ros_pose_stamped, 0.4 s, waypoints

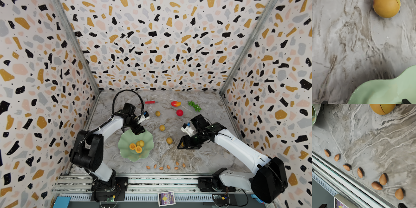R 165 -114 133, -7 56 -82, 20 -80 -56, 64. L 321 145 93, 24 -49 -84, -86 -51 5, 67. Camera -137 54 876, 65 -1 -76, 0 -100 1
right_pose: {position: {x: 0.1653, y: -0.1142, z: 0.1328}, orientation: {x: -0.949, y: -0.105, z: 0.005, w: 0.297}}
right_gripper: {position: 0.0645}
left_pose: {position: {x: 0.3207, y: 0.1445, z: 0.0934}, orientation: {x: 0.836, y: -0.471, z: 0.233, w: 0.159}}
left_gripper: {position: 0.0675}

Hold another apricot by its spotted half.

right_pose: {position: {x: 0.1651, y: -0.0945, z: 0.1635}, orientation: {x: -0.896, y: -0.147, z: 0.080, w: 0.411}}
right_gripper: {position: 0.0654}
left_pose: {position: {x: 0.4472, y: 0.1051, z: 0.0921}, orientation: {x: 0.742, y: -0.565, z: 0.281, w: 0.227}}
left_gripper: {position: 0.0781}
